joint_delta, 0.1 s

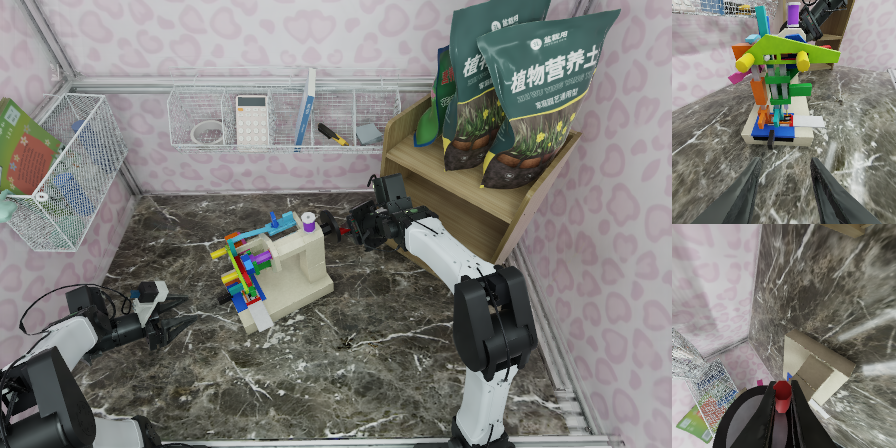R joints 18 107 86 -25 -22 81, 461 -82 165, 48 56 -67, -60 -35 -72, 16. L joints 29 80 37 -35 71 78, 272 270 130, 51 -80 -30, -84 -54 -1, 49. Camera -122 -55 879, 64 0 -77, -1 -100 -1

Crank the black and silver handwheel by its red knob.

R504538555526501511493 L500500500500500500501
